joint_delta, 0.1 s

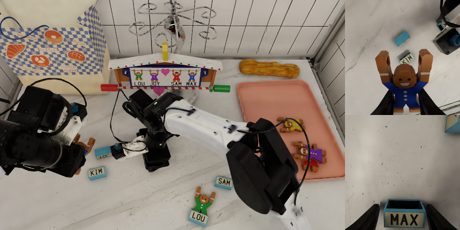R joints 45 136 110 -58 -14 -61, 313 67 19, -9 25 -96, 96 29 -1, 68. L joints -16 71 62 -63 1 4, 249 230 159, 28 -10 -95, -35 -94 0, 33. Camera 4 5 714, 56 -1 -83, -1 -100 1

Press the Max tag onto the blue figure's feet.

R500500500501500502501 L500500500500500500467
